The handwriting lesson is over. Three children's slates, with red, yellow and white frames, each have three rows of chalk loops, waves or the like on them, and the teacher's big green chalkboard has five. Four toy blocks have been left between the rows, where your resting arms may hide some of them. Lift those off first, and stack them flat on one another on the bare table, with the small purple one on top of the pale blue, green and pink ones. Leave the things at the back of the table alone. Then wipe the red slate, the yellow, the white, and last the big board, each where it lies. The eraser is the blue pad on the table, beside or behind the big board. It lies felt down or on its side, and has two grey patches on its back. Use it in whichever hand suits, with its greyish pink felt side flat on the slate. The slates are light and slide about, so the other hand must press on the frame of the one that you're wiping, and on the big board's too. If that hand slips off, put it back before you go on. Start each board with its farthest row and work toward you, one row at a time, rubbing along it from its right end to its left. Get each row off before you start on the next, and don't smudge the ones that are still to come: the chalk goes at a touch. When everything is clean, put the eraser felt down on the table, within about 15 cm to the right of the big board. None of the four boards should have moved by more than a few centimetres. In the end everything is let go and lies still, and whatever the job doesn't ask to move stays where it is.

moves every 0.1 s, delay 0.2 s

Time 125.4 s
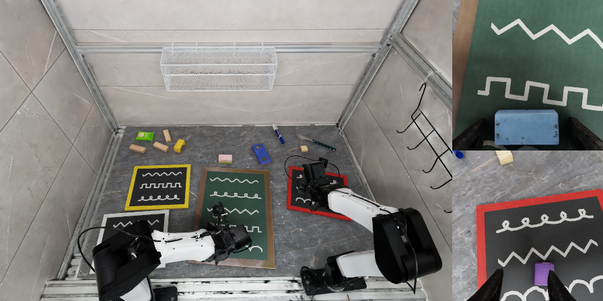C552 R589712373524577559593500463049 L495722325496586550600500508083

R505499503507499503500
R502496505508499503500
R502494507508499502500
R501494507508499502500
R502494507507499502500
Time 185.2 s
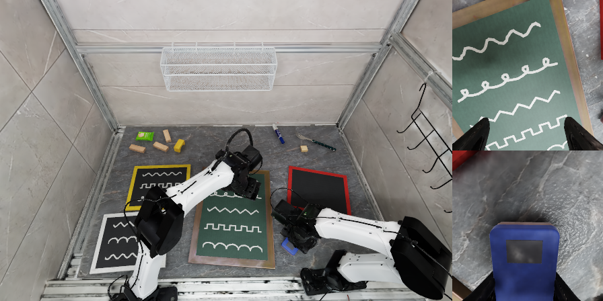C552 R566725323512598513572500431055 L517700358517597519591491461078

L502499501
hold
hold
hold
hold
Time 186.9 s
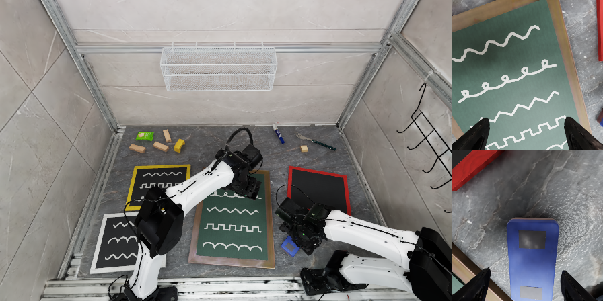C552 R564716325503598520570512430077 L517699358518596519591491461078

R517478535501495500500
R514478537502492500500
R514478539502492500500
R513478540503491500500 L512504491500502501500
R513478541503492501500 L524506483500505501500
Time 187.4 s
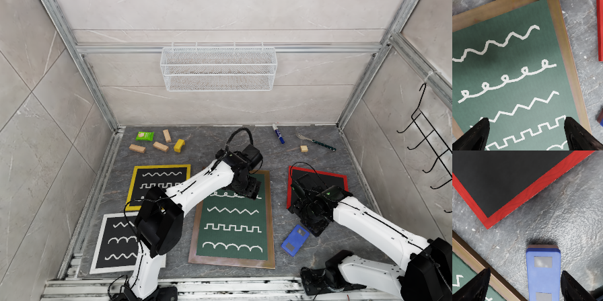C552 R573709339505598520567512427077 L517699358518596519591491461078

R514477541503492501500 L534508476501507501500
R514477542503493501500 L539510472501508501500
R514477542504493501500 L538511473501508502500
R514477541504493501500 L536510478502506501500
R509483529503494501500 L523507488502503501500
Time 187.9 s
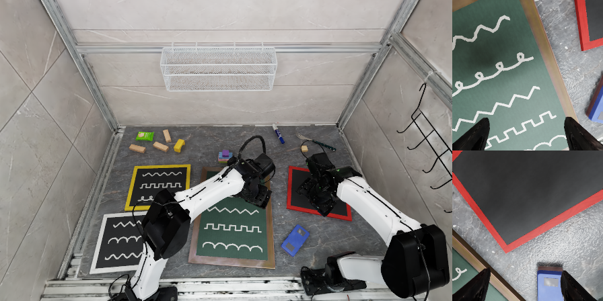C552 R581702353504598521568513428077 L529701349520597517587490452078

R509484530503494501500 L522507486502503502500
R511485532503495501500 L526507485503504502500
R516483540504496501500 L532508479503506502500
R515491541505496501500 L535511472502508503500
R512500538505496501500 L534512472501507503500
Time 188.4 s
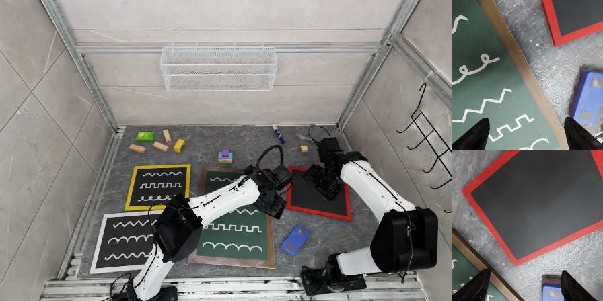C552 R586699363503598521570513430077 L540703343521596517584491447078

R510508536505496501500 L532511475501506503500
R506503530506496501500 L529512476502506504500
R503495525508496501500 L527513476502506504500
R500488520508497501500 L523514478502505504500
R499487517508497501500 L515512483501504504500
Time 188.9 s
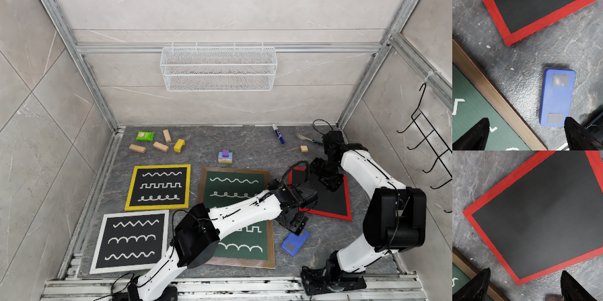C552 R592703372502598519571512430077 L557706331524596516577491437078

R499488516507498501500 L510514488501502504500
R500489515507498501500 L506514492501502504500
R500490513506499501500 L506515493501501504500
R500494508504499500500 L505515492501502504500
R499496504 L504513492501502504500
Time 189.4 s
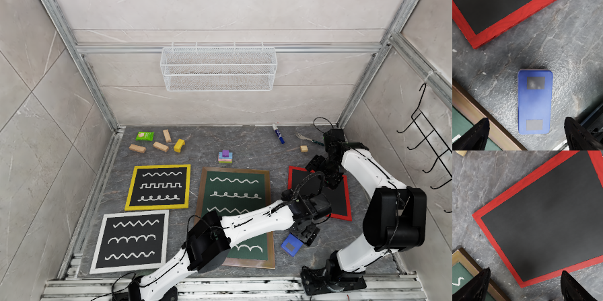C552 R592701376501597524572516432077 L564710326524596515574492433078

R499498501 L503511493502501504500
L503510494502501503500
L503510494502501503500
L503511494501501503500
L502510496501501503500
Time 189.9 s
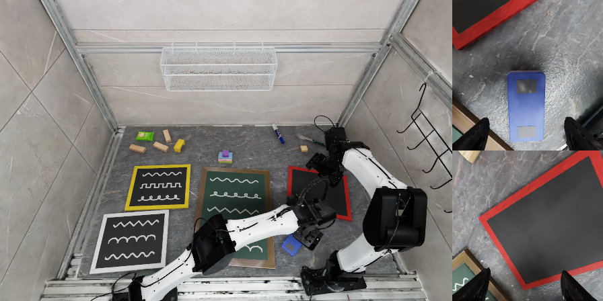C552 R592700377501597526572517433077 L566712323523596515573493432078

L499508497501501503500
L497507497501500503500
L497505498501500503500
L497505498501500503500
L497505498501501503500
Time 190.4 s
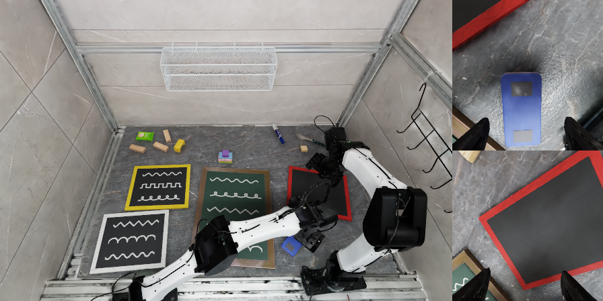C552 R592700377501597526572517433077 L568714323524596515572493431078

L497505498
L498505498
L498503499
L498503500
L498502500
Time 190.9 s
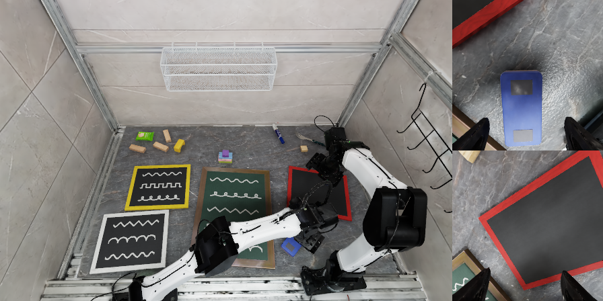C552 R592700377501597526572517433077 L567714322522596516572495431078

L499502500
L499502500
L499502500
L499502500
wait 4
L498508499500500502500
L497514499499499503500
L496518499499499504500
L497517499499499503500
L497513499499499503500
L499509500
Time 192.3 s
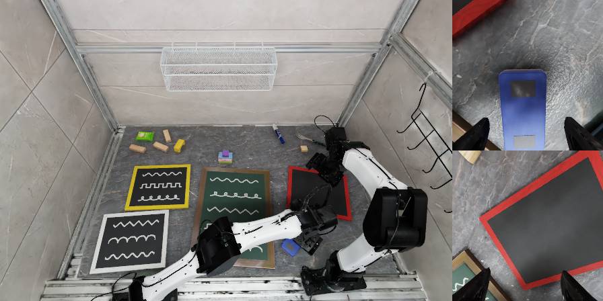C552 R592700377501596526572517433077 L566719322518597515572497431078

L500505500
L501503500
L501503501500499500500
L503502501
L503503501
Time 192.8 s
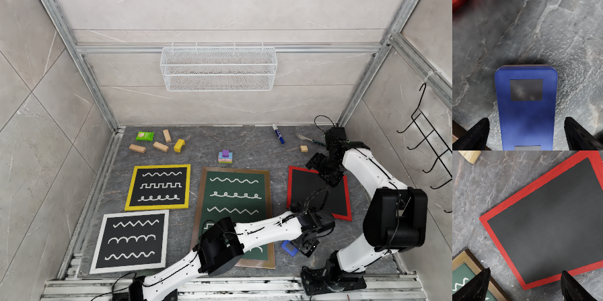C552 R592700377501596526572517433077 L564723321515598513572499431078

L503501501
L504499502
L504498502
L504497502
L504497502
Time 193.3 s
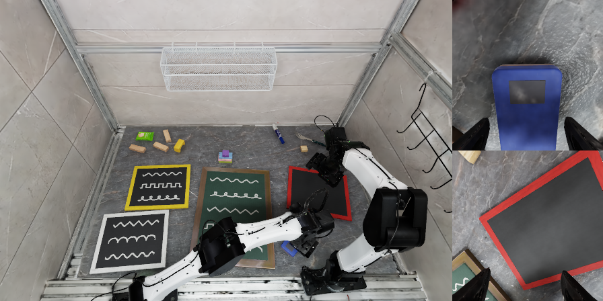C552 R592700377501596526572517433077 L564725321514598513572499431078

L504497502
L504497502
L503497501
L502498501
L502498500
L501498500
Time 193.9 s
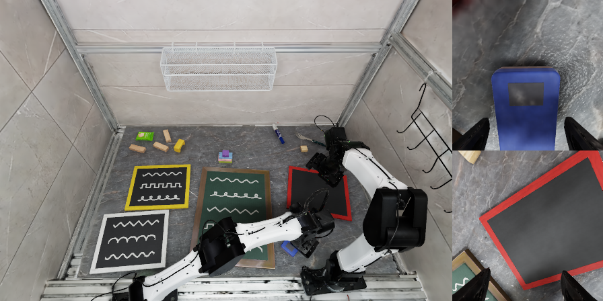C552 R592700377501596526572517433077 L565724321515598514572499431078

hold
hold
hold
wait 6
L500499500500500501461
L500499500500500501461
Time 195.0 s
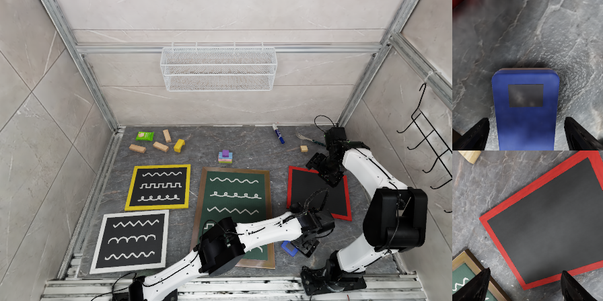C552 R592700377501596526572517433077 L565724322515598514573498432078

L500498500500500500480
L500499500500500500485
L500500500500500500486
L500500500500500500486
L502485500501500497490
L504470501502500494490
L506455502503500491490
L506455502503500491490
L498446507502496489490
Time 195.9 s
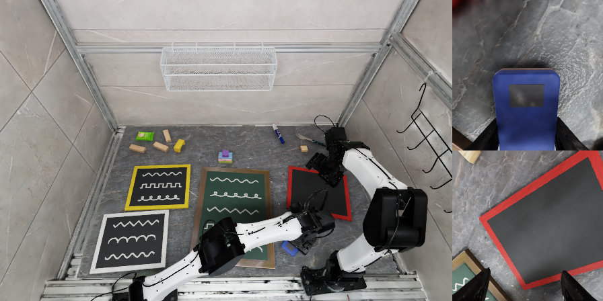C552 R592700377501597526572517433077 L565723322516598514573498432053

L490444512502491489490
L488454511501491491490
L480466517499487492490
L471480523497483495490
L471489521496484496490
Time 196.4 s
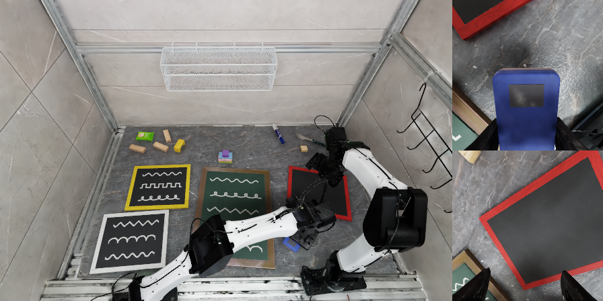C552 R592700377501597526572517433077 L563709323523596517577493436053

L471487523496482495490
L471484522496481494490
L477482518497484493490
L476481518497483493490
L472483520497481493490
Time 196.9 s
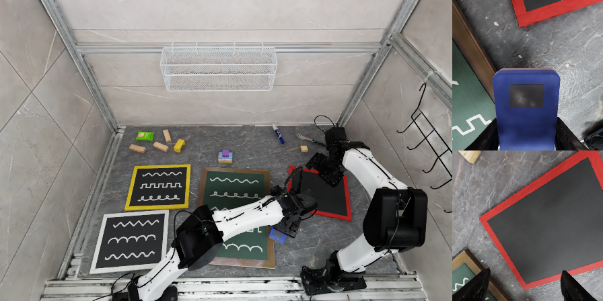C552 R592700377501597526572517433077 L549710331515597516590493456053

L476485516497484494490
L472486518497482494490
L470486519497481494490
L474487514497484495490
L472486517497483495490
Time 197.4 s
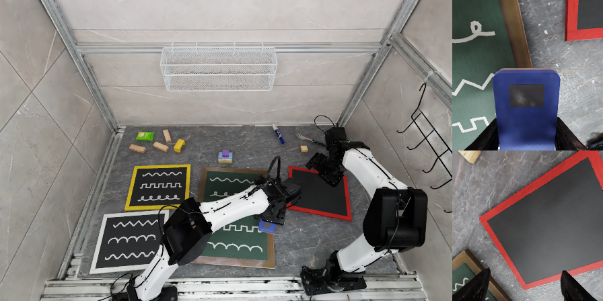C552 R592700377501597526572517433077 L538709338513598516597491477053

L469487518497481495490
L471489513497484496490
L468489515497482496490
L466489516497481496490
L471490512497484497490
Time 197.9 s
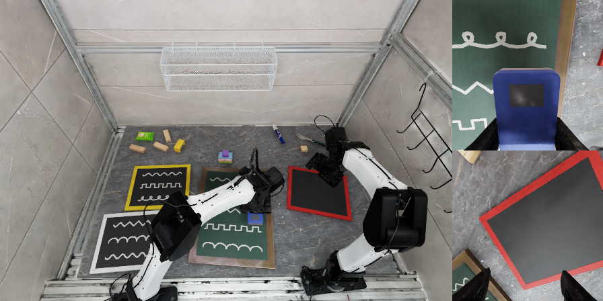C552 R592700377501597526572517433077 L526708346510598516599490500053

R485501500499497502460 L471490512497484497490
R470502501499494504460 L472490510497485497490
R457503501499491506460 L469491510497484498490
R464504501499493506461 L475491505497488498490
R464506501498494507472 L474491506498487498490
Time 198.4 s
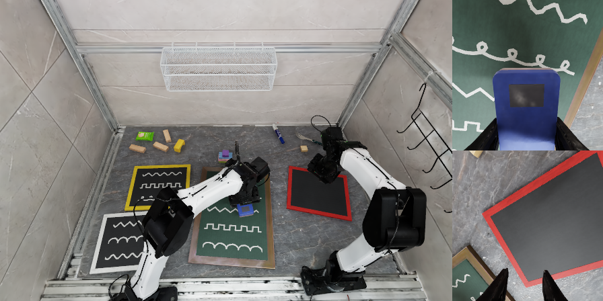C552 R585700377499596526576518437028 L516708353507598516597490520053

R461507502498494508495 L472491507498487498490
R453508503498492509500 L468491509497485498490
R461509503498493507500 L474491507498488498490
R461509505499493507500 L473491506498487499490
R459509506499493508500 L473491506498486499490
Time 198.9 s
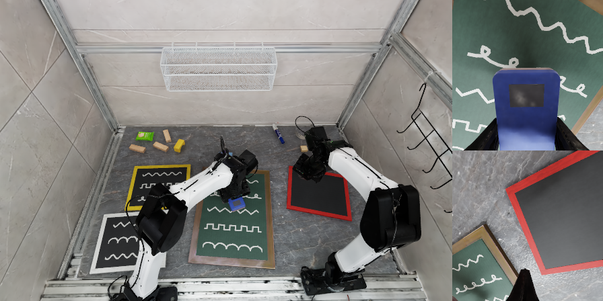C552 R571700376489596525581523445000 L506707359504599515592490537053

R452509506499491509500 L469491507498485499490
R461508505499493508500 L474491506499488499490
R461508505500493508500 L472490508499487499490
R458508505500493508500 L472490508499486499490
R450508506500491509500 L468490509499484499490
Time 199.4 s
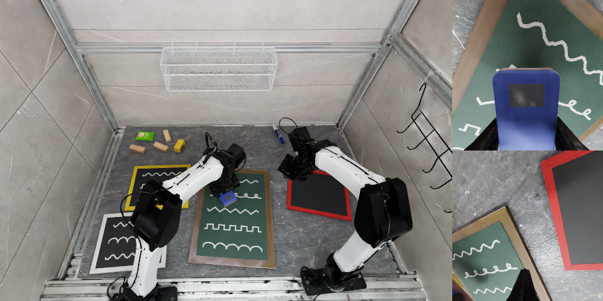C552 R558701377481595524584528453000 L498708363501599514585492552053

R458508505500493508500 L475489507500487499490
R459508505500493508500 L474489509500487499490
R458508505501493508500 L473489510501486500490
R450508505501491509500 L470488513501484500490
R458508504500493508500 L475489511501487500490
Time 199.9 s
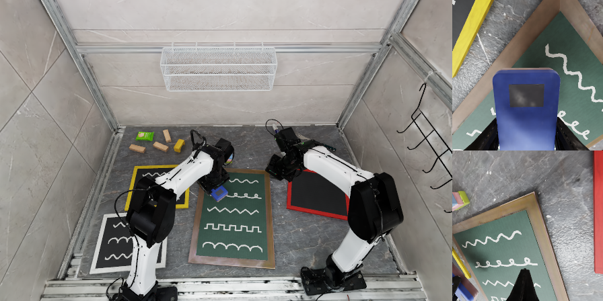C552 R543702378473593523586534461000 L489708367499599512576493565053

R458507505500493509500 L473490512501487500490
R456507505501493509500 L472493511500486501490
R449507505502491510500 L469495513500484501490
R457507503501492508500 L474496510499487501490
R457507504501492509500 L473500510499487502490
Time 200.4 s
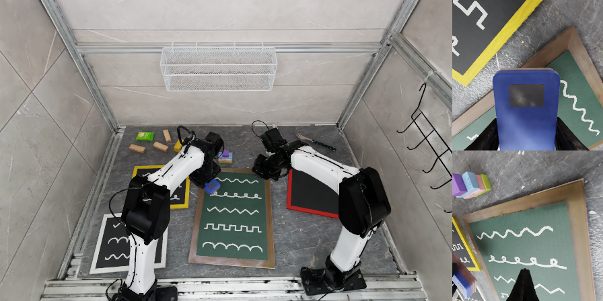C552 R528703379464591522586541471000 L480704373497599514563491577053

R456507505502492509500 L472503510498486502490
R449507505502491510500 L468504511498484502490
R457507502502492508500 L473504509498487502490
R456507502502492509500 L472503509498487502490
R455506503502492509500 L472502509498486502490
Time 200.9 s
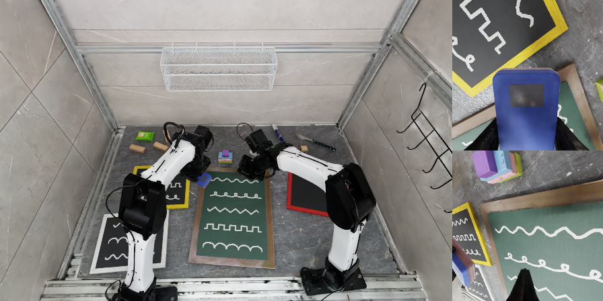C552 R512704379455587520585548481000 L470704379494599515548490587053

R448506505503491510500 L469502511498484502490
R456507503502492509500 L474503507498487502490
R456507501502492509500 L471503508498486502490
R455507502503492509500 L471503508498486502490
R447506504504491511500 L468502511498484502490
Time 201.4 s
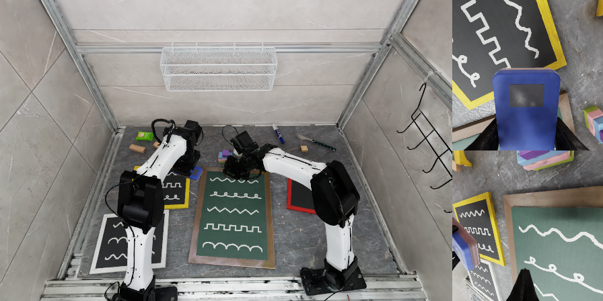C552 R499705380448583519583555489000 L461704384491599514534490594053

R456506502503492509500 L472503507498487502490
R456507501503491509500 L471504506498486502490
R455506502504491510500 L471506505498486502490
R447506503505490511500 L468506510499484502490
R457507500504491509500 L473506507498487502490
